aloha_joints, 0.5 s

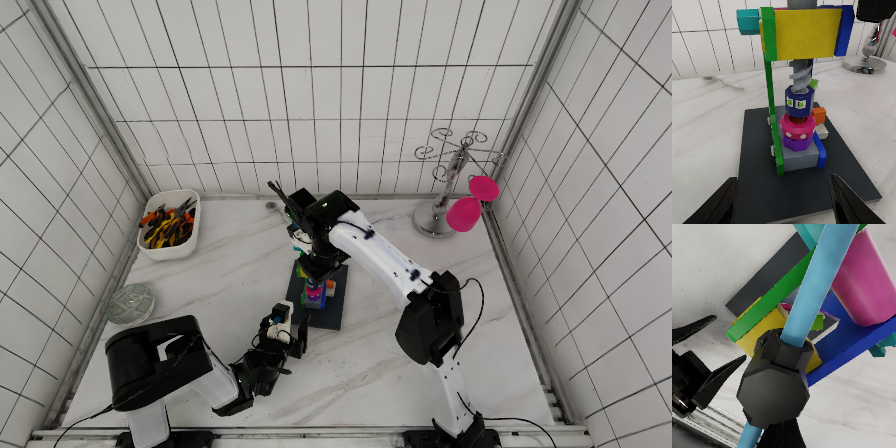R joints 40 119 122 -86 0 0, 318 -31 188, 9 8 -99, 65 -76 0, 0. L joints -61 107 20 70 -43 -10, 272 41 85, 93 -29 -21, -30 -95 0, 63. Camera -126 -65 893, 65 0 -76, 0 -100 -1
[-1.072, 1.861, 0.351, 1.228, -0.756, -0.180, 0.67, 0.700, 2.084, 2.123, -1.502, -0.004, -0.003, 0.00]

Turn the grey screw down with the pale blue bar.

[-1.072, 1.861, 0.351, 1.228, -0.756, -0.180, 0.68, 0.815, 2.175, 2.295, -1.529, -0.003, -0.003, 0.00]
